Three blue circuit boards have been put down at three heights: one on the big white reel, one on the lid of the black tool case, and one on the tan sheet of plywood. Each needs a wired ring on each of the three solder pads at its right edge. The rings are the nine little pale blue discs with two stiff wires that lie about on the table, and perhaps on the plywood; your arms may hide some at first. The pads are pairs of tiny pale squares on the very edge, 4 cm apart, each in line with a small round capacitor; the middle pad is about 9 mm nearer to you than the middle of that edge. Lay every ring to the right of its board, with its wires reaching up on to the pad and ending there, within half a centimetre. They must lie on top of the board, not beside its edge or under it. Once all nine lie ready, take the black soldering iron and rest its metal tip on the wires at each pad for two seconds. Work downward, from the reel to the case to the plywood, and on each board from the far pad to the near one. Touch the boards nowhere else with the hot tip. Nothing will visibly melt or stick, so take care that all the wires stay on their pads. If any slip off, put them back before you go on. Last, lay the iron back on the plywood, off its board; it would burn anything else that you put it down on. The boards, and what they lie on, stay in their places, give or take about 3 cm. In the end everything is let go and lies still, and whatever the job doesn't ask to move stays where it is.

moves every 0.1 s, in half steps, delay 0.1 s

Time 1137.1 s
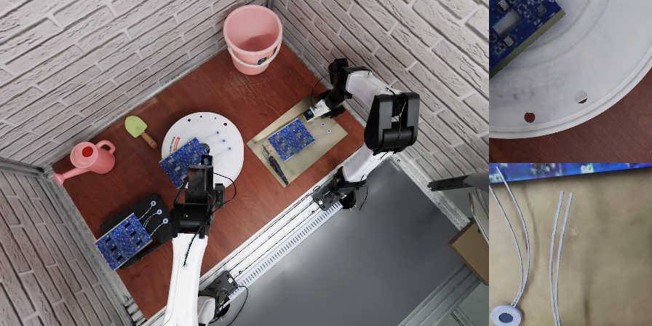C577 R578721350495600497451501587016 L472687272504595531600497496040

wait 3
R488500499502502500500
R480500497502504500500
R480500497
R482502497500506500500
R488506497
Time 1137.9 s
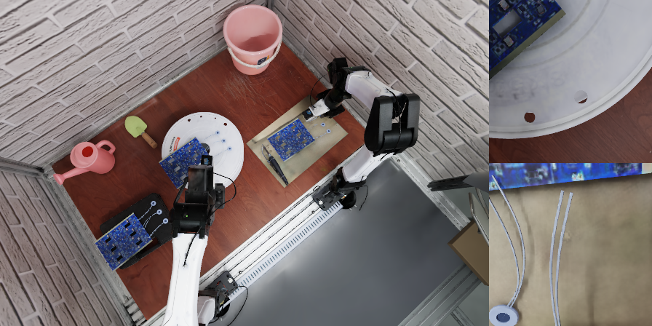C577 R577720350495600498452500587016 L472687272504595531600497496040

R492514499
R492520499
R492526499
R492532495
R491536491
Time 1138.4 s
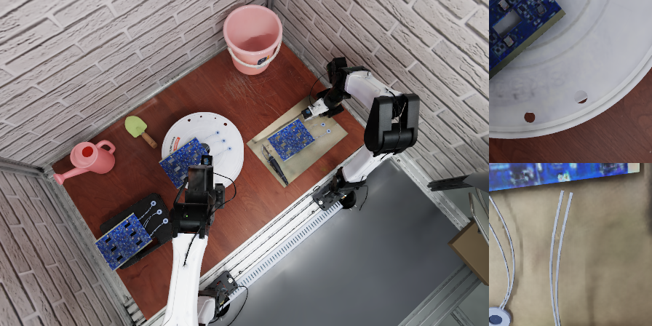C577 R576720351495600499453498588016 L472687272504595531600497496040

R491536489
R493532490
R493530490
R493528488494502500500
R493528486494502500500
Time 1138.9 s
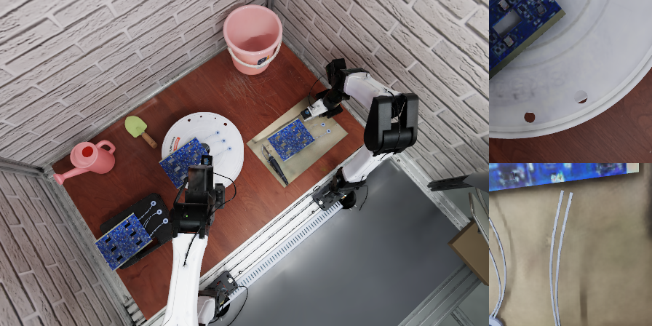C577 R576722352495600501453497588016 L472687272504595531600497496040

R495526486494502500500
R495526486494502500500
R493520490494502500500
R494512494
R496504498
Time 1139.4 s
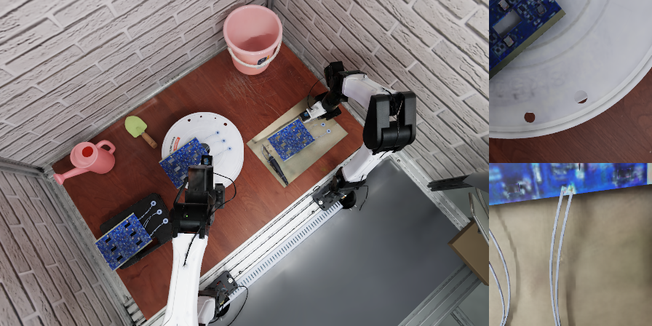C577 R575725350495600498454499589016 L472687272504595531600497496040

hold
hold
hold
hold
R502500498500498500514
R502500498500498500508
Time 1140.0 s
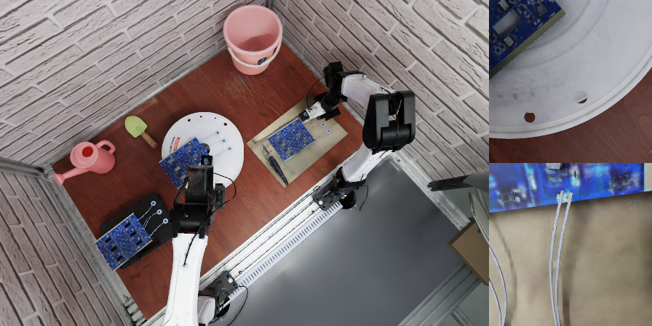C577 R575725350495600498454499589018 L472687272504595531600497496040

hold
hold
hold
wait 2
R500482502
R500466502
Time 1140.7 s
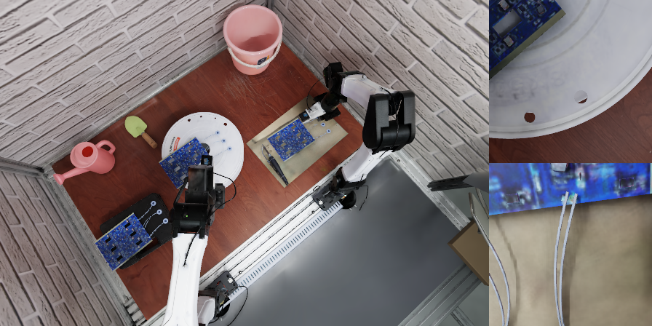C577 R575725350495600498454500589024 L472687272504595531600497496040

R500450502
R498436506
R496446498504500500512
R495462486502500500512
R494478478500500500506
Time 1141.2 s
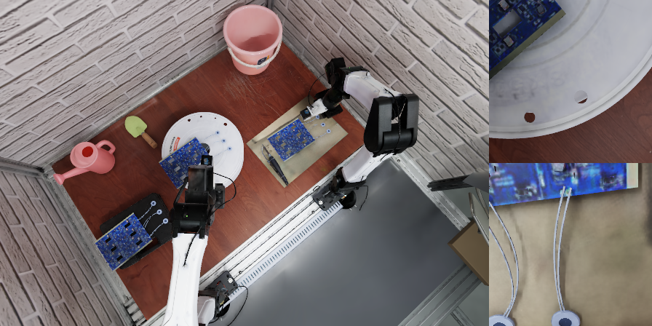C577 R575719350495600498453499588032 L472687272504595531600497496040

R494488474
R492492475
R492490476
R493490482
R495488486
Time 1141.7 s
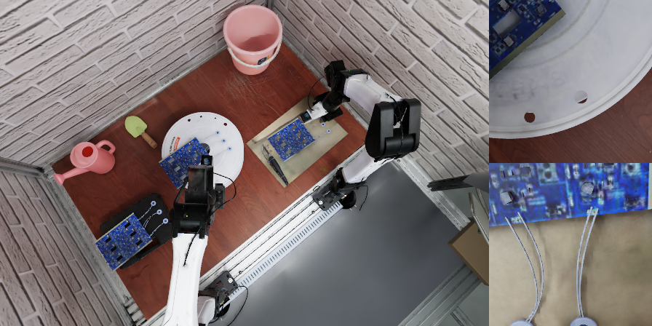C577 R574719347495600498452499588036 L472687272504595531600497496040

R497490492
R498490496
R498490496
R498490496
R498490496
R498492496
